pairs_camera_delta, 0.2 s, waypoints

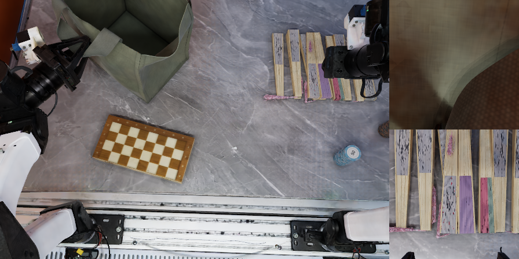R 338 -149 735, 2 -12 99, 100 1 -2, 64. L -228 -178 659, 64 -72 27, 4 -32 -95, 18. Camera 817, -1 -31 -95

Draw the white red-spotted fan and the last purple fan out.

R: position x=-3 y=-3 z=+9 rotation rx=-0.9 ry=+0.1 rz=+0.7 grip=-1 | L: position x=-10 y=-8 z=-3 rotation rx=+0.5 ry=+1.1 rz=+0.1 grip=-18
